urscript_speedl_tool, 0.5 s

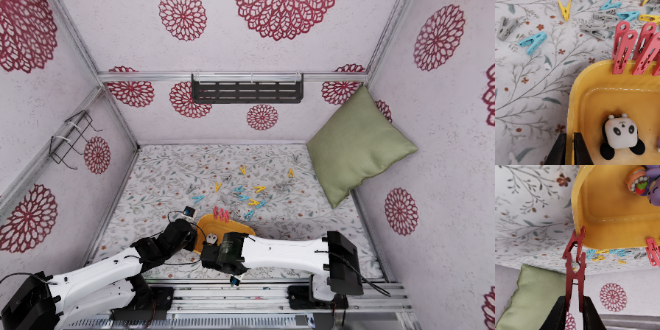R 17 720 268, 25 77 58, -90 -4 44, 15. L -216 813 346, 23 72 65, 94 0 -33, 7. Camera 883, 0 77 64, 100 0 0

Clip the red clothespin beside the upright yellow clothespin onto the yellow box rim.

speedl(in_tool([0.005, 0.000, 0.007, 0.00, 0.00, -0.04]), a=5) # right
rq_move(226) # right
speedl(in_tool([0.000, 0.000, 0.000, 0.00, 0.00, 0.00]), a=5) # left
rq_move(249) # left
